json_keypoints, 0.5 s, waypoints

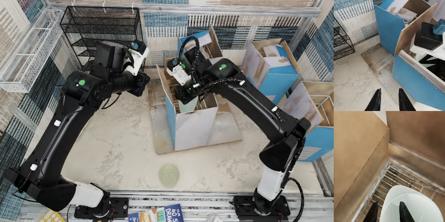R 340 -5 269, 41 35 -84, 65 -76 0, 28. L 328 121 370, 67 -43 -61, -53 -85 1, 25. Camera -138 40 861, 56 1 -83, -1 -100 -2
{"right": {"points": [290.4, -46.6, 370.0, 324.0, 13.5, 268.8, 355.2, -22.8, 269.0]}, "left": {"points": [248.0, 172.7, 443.2, 316.2, 102.5, 370.2, 340.2, 140.3, 369.9]}}

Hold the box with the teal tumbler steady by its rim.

{"right": {"points": [286.1, -49.4, 373.1, 316.1, 7.7, 269.0, 347.5, -28.8, 269.2]}, "left": {"points": [247.8, 172.9, 443.1, 315.8, 102.3, 370.1, 340.1, 140.7, 369.8]}}
